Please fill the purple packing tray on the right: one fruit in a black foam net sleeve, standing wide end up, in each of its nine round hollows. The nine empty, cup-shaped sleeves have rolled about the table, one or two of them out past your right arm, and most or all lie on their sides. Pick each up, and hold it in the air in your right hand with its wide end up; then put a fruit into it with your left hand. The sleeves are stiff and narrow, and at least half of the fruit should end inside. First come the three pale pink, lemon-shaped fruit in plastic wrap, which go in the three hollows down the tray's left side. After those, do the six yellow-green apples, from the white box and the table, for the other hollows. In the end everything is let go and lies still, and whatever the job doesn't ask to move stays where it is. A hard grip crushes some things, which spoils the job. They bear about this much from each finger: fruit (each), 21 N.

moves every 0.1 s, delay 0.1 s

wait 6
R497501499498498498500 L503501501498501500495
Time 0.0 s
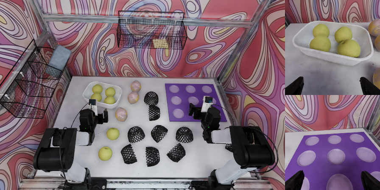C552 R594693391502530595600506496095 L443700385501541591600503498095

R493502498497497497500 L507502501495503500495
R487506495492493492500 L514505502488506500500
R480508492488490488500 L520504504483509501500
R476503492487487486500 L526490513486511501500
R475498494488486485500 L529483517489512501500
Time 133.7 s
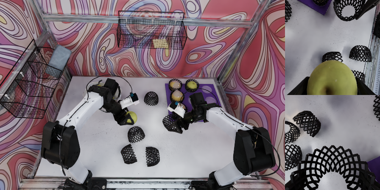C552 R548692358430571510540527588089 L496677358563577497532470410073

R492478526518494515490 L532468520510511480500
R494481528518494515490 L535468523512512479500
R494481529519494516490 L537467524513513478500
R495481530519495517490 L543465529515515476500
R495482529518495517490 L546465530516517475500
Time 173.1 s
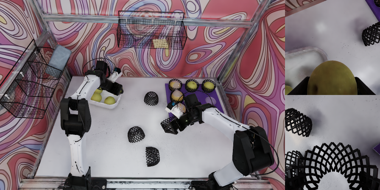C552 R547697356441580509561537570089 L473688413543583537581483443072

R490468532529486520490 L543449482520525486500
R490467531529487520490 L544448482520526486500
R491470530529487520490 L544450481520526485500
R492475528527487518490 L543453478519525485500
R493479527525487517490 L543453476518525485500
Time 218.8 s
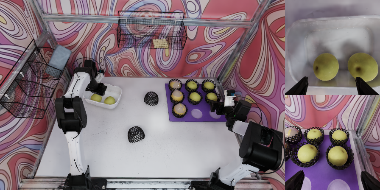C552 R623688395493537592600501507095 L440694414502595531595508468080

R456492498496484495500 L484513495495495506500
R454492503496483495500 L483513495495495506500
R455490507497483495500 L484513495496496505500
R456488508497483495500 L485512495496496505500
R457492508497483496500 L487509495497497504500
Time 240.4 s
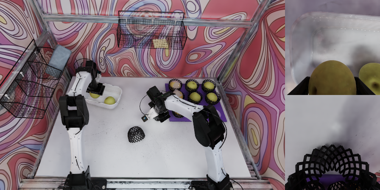C552 R535709386501595533447473581089 L434698417492596527598512483072

R501471494496504520490 L516463498505505496500
R501473494495505521490 L526459498509510493500
R500473493494505523490 L536454499514515489500
R498474495497504519490 L531454500514514490500
R499470496497505520490 L536449499516517488500
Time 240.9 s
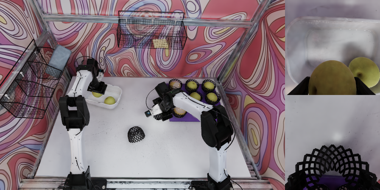C552 R537706384485596525459471586089 L439696415498597526597508478072

R498468497497505522490 L540450498518519486500
R498470498499504519490 L534458497515517489500
R499469497498505521490 L539458495515519487500
R499467497498506524490 L544455496517521486500
R499465497496507527490 L549455491517523484500
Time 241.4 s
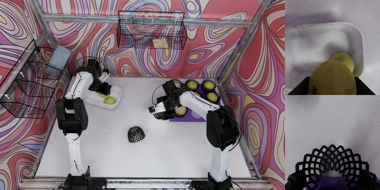C552 R538703382468593518472473592089 L451690411517593531592497461072

R500463498496507529490 L553451489518525483500
R498462499497507529490 L555449490519526481500
R497462497497507530490 L554449489520526481500
R496461497497506530490 L554450488519526480500
R496459498498506530490 L554451487519526480500
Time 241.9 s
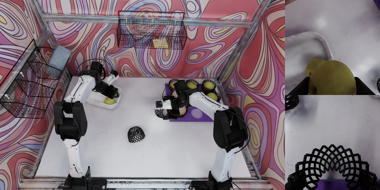C552 R541699381445583514491478597089 L468685404540586531578486440072

R497458500498506530490 L554450487519526480500
R497458499499506530490 L554449485519526479500
R499459499499507529490 L554448484519526479500
R501461498498507528490 L554447483520526478500
R500461499500505525490 L553447481520527478500
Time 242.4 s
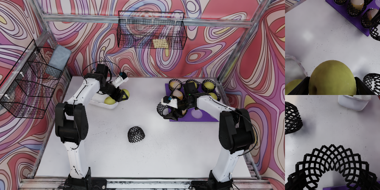C552 R542695380425565514509489599089 L485681398562574525557479421072

R499462500501504522490 L553447480519527478500
R498462500503503519490 L552447479519527477500
R499463500503502518490 L551447479518527477500
R502464498502503518490 L550450479518526477500
R504467496500504519490 L549453480517525478500
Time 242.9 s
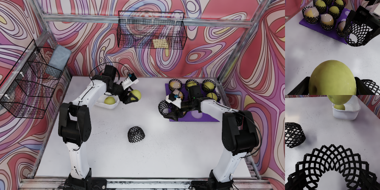C552 R542691380415551517518499598089 L502674392580559514530481407072

R503469496501503517490 L547456482516524478500
R501469498503501514490 L542460484515523480500
R500468501506500511490 L536462488513520481500
R500470501507499508490 L524464492512515484500
R501473499507499506490 L520464492511513485500
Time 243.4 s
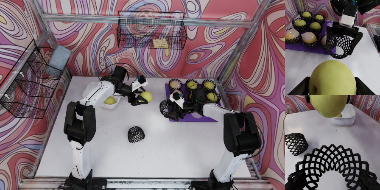C552 R543689379411541518523508597089 L515670386588547500508486401072

R502474499507499505490 L518464492510513485500
R502475498507499504490 L519465492510513485500
R502479499507499504490 L519467491509512486500
R501487499504499502490 L517469490508511487500
R500497499 L514468492508510488500
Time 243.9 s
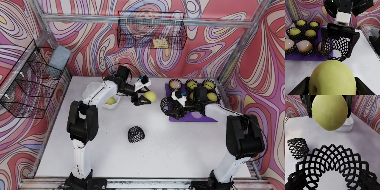C552 R543683379409535520522503597089 L521668384591541494498490401072

R500502499 L514468493508510488500
R500503500 L514468493508510487500
R500503500 L512469492507510488500
R500503500 L510471492506509489500
R500503500 L508471494506507489500
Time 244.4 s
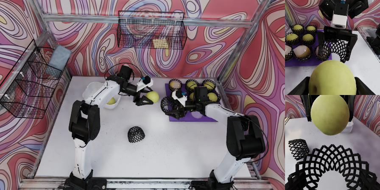C552 R543682379408534520522502598089 L524667384592538490493493401072

R500503500 L506472493505506490500
R500502500 L506472493505506490500
R500502501 L505473493504506491500
R500502501 L505474493504506491500
L504477495504505493500
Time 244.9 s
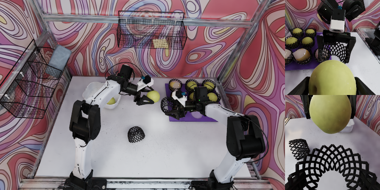C552 R543682378408535520522503597089 L525664383593534489490495401072

L502485495503503495500
L501491497501502497500
L499496498
L499497499
L499498499
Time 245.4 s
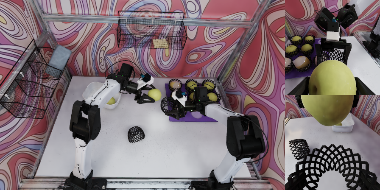C552 R543682378408535520522504597089 L526660382595529486486498401072

hold
hold
hold
hold
hold
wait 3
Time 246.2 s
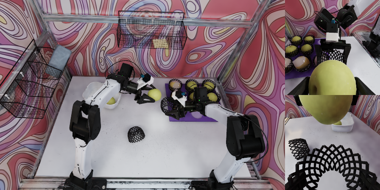C552 R543683378408535520522504597089 L526660382595529485485498401072

hold
hold
L499502501
L499503501
L500502501
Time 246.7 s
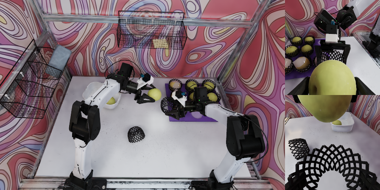C552 R543683379408535520522504597089 L526659382595529486485498401072

L500502501
L500502501
L506501501501499501500
L513501501
L526499501503499501500
L537497500504499500500
L542501499504499500500
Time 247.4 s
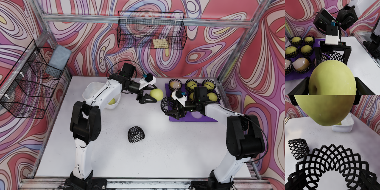C552 R543682379408535520522503597089 L530659381594530486485499401072

L542505501503498499500
L537516503
L532527505500497501500
R497500499 L528536503498498502500
R495499497 L527542500496499503500
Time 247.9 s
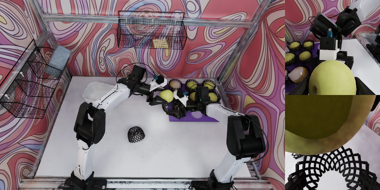C552 R546683380409535522525504597089 L541658379595529488486502401072

R493499496 L525544499496500503500
R492498496 L522543497497501503500
R494499497 L516532499
L509520504
R503499502 L506515508
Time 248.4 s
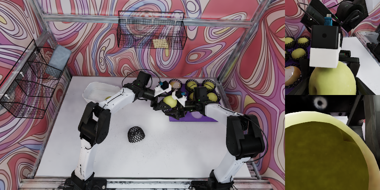C552 R543683379408535519522504597089 L547667377594532486486498401072

R503499501 L506515508
R503499501 L506515508
R503500501 L505514506
R502499501 L503512504499499501508
R502499500 L501507501499500501508
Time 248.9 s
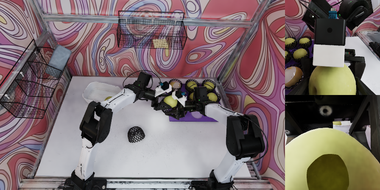C552 R543683379408535520522503597089 L548669379594531487486500401073

L500504500499500501506
R500496499 L499505499
R499496499 L499505498
R499496499 L499505499
R499496499 L495503500
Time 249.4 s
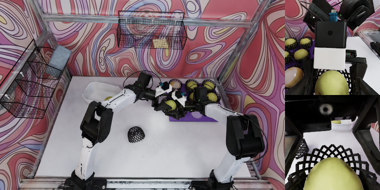C552 R543683379409536520523504597089 L548669379594531487486501401080

R499496499 L491500502498499501500
R499496499 L482496503498498502500
R499497499 L476492502498498502500
R503496499501500501490 L464488505499495503500
R507496499500501500490 L457482505501493503500
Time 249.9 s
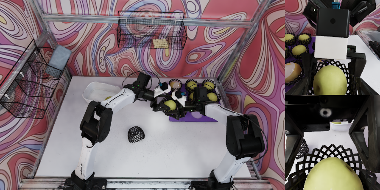C552 R543683379409536520523504597089 L546671379593533487487496401080

R516495496496503498490 L453476504503491504500
R525495492493505497490 L452473504505490504500
R533488493493507495490 L458475504506491504500
R538482495496508494490 L464481503505492504500
R540480500499510493490 L470486501504493504500
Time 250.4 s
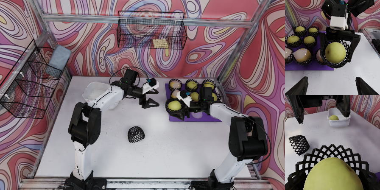C552 R552682378411539523529509595089 L530667383592538497499495400080

R542483502500511493490 L473489500503494504500
R542491503499513495490 L476489499503495504500
R542497504498516496490 L479487500503495503500
R542499509501519499490 L481486499504496502500
R542500512504521502490 L483486498504496502500
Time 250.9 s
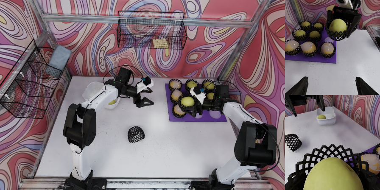C552 R569676381418542538544505589089 L523667384591542503505495400080

R529501511504517502490 L486486498504497501500
R530502512503518503490 L486486498504497501500
R534501512502520504490 L485486498504497501500
R540503510501523506490 L484486499503497502500
R546504511501526506490 L483486499504497502500
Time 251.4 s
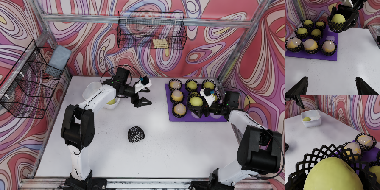C552 R581679383426537556563507578089 L520667384590544505508495400080

R546504512501527506490 L486485499504497501500
R546503513501527506490 L489484498505498500500
R547501514502527506490 L492483498505499500500
R549500515502528506490 L492485497504499500500
R543504516503529504490 L493486498504499500500
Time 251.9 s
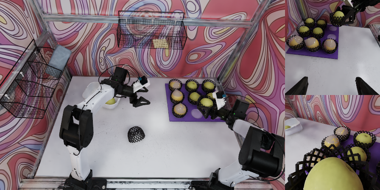C552 R597682385443532576582515555089 L518667384589545507510495401080

R537508516503530502490 L493486498504499500500
R525515517504531498490 L494487499504499500500
R518518518505532494490 L496491499
R502522515503528492490 L498498499
R495524512502525492490 L499503500
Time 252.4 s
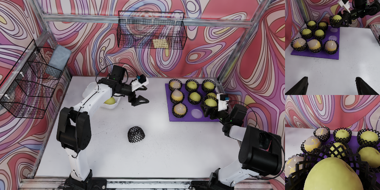C552 R604688389468532589595514529089 L516662384589544509510500401080

R496521510502522492490 L500504500
R500521508502520493490 L500503500
R505520507503518493490 L500503500
R507517506503517494490 L500503500
R508511506504514495490 L500502500
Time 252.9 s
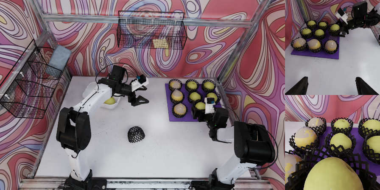C552 R596700391483537591599506516089 L516663384589545509511500401080

R509507505505512496490
R510505505505511497490
R510506503505510498490
R508506502504509498490
R508504502504508498490
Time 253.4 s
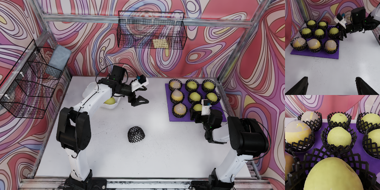C552 R596706392490538592599503510089 L516663384589545509511499401080

R507501502504507498490
R508502501504507499490
R508504501504506499490
R507504500503506499490
R507502500503506499490
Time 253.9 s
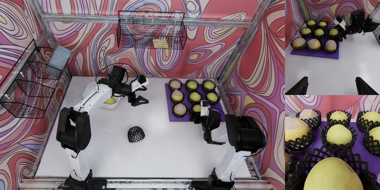C552 R596708392491537592600502509089 L516663384589545509511499401080

R507498500504506499490
R507497501504506499490
R507499500503506499490
R507500500502506499490
R506500500502505500490
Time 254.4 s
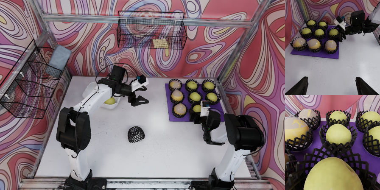C552 R596708392492536593600502508089 L516663384589545509511499401080

R505498500502504500490
R503498501
R501498501
hold
hold
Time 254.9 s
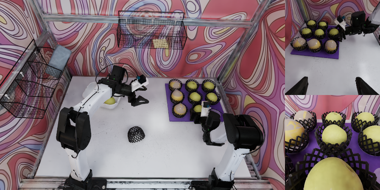C552 R598708392497534594600501503089 L516663384589545509511499401080

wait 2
R501502500 L497502502499498500500
R502504501 L494504503498497501500
R503508501 L485509506494494504500
R504510503 L477513507491490506500
R503507504 L468518509487487509500
R502503505 L464521511485484511500
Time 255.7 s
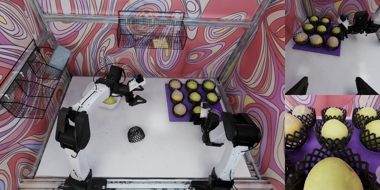C552 R597711392497536593600501503089 L511665386587548512517495402080

R502502503 L462522511485483512500
R502501503 L462521512485483512500
R502502502499499500514 L462521514485483512500
R502502502499499500507 L461520515485483512500
R502502502499499500505 L461520514485483512500
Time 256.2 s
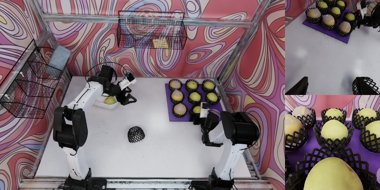C552 R598712392497534594600501503089 L497672390577561519536483408080

R502504501 L461520513485483512500
R501506499 L461520512485483512500
R500507498497500500500 L461520512485482512500
R500507498 L460520511485482512500
R501507498 L460520511485482512500
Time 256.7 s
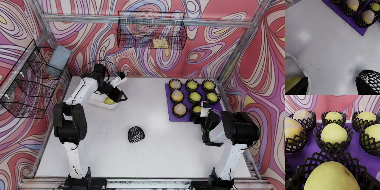C552 R598710393496532595600501503094 L480680397562575523560474424080

R501506499 L460520511485482512500
R500504499 L459520511484482512500
R500502498 L460519512485483511500
R501502496 L461518514486483510500
R501502489 L468517510488486509500
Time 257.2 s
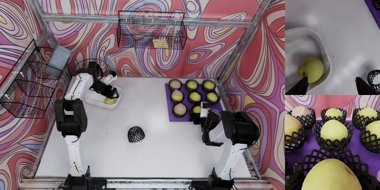C552 R598712393496534594600502503094 L464687404546586522578473444080

R501502482 L475515506489488508500
R501498474 L480514501490490507500
R501489472 L482513501491491506500
R500478473501499499500 L486512501493493505500
R499474472499499500500 L488511501494494504500
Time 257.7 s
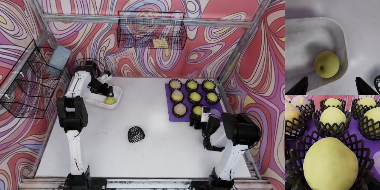C552 R599715385497539592600502502094 L456692408536591519587474457080

R496477470495497500500 L492510500495495504500
R492486465489495500500 L493509500496496504500
R487497459485490498500 L494508501497496503500
R482505453483486497500 L494509502497497503500
R474509454482481495500 L497510501497498502500
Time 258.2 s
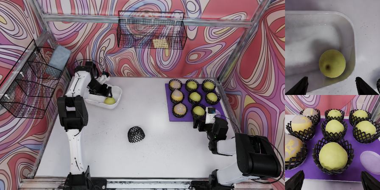C552 R598701375494541591600500506094 L453695408533593517589475462080

R467510458483478493500 L500511501497499502500
R460507467485476491500 L500508501
R456503474487476489500 L500506501
R453497482489475488500 L500504501
R455491486492476488500 L501503501
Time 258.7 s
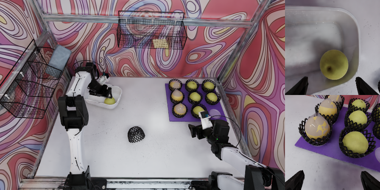C552 R588701364479554582596494528094 L453697408532593515590475463080

R458490487492477487500 L501503501
R459490486493478486500 L500503501
R461490486493478486500 L501503501
R462491485493479486500
R463494485491479486500
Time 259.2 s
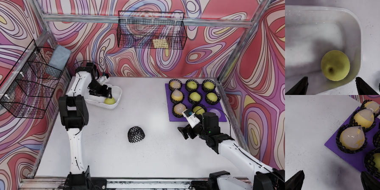C552 R567695360462565566578484561094 L452698408531594515590476464080

R463495484491479485500
R464495484491479485500
R464494484492479485500
R465494484491479485500
R465494484491479485500
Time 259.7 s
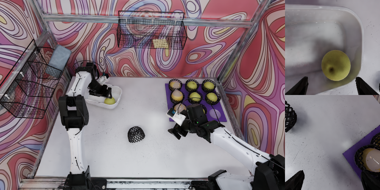C552 R550691357457577547554480582094 L452698408531594515590476465080

R466494483491479486500
R466494483491479486500
R467496482491478486500
R468498482490477487500
R470502482489476488500
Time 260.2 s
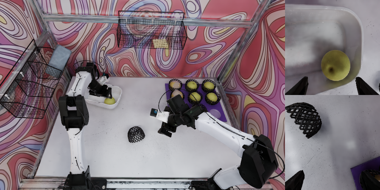C552 R533687355459587528526482595094 L452698408531594514590476465080

R470504482488476488500
R467504483488475490500
R465503484488475492500
R477501484490482495500
R481502483491484496494
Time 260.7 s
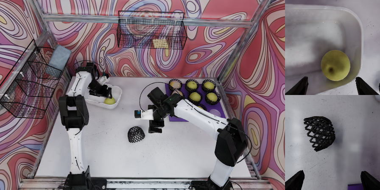C552 R517688355465593509497489599094 L452698408531594514590476465080

R483502482491485496493
R479501486492485496500
R483503486493487497500
R490506484493489496500
R494507483493491496500
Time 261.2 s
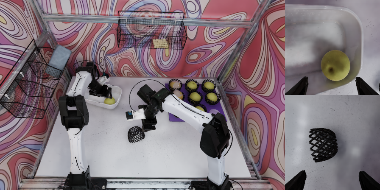C552 R509688355468595499481494598088 L452698408531594514590476465080

R493506485493492497500
R493506485493493497500
R494506485493493498500
R496506485494495498500
R497508485495495499500
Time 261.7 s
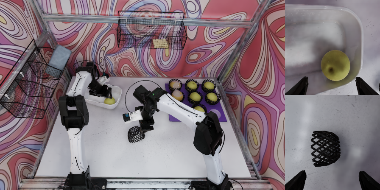C552 R506691354470595494475498597088 L452698408531594514590476465080

R498507486495496499500
R499506487495497499500
R499506488495497499500
R499505488495498499500
R499505488496498499500
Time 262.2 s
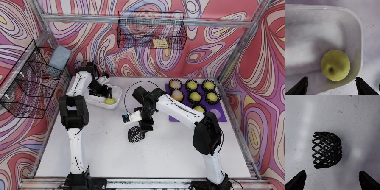C552 R506692353471595493473499596088 L452698408531594514590476465080

R499504488496498499500
R500504489496498499500
R502504492496499499500
R503504495497499499500
R503503497
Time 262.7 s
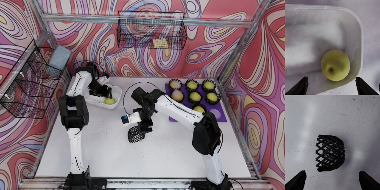C552 R505692351470595491472501596088 L452698408531594514590476465080

R503502499
hold
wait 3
R500502502
R499506502
R495514504502499501500
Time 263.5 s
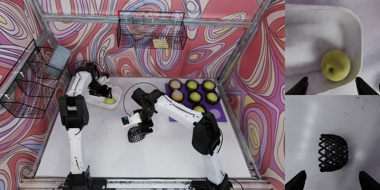C552 R506693350471595489471503596088 L452698408531594514590476465080

R490521505503499502500
R489526504502499501500
R490528502501499500500
R490521501
R490514500
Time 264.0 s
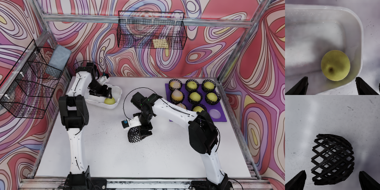C552 R505702350473595487470505595088 L452698408531594514590476465080

R491505502503500502500
R493501503503501502500
R495500503502501502500
R496499502
R496498502
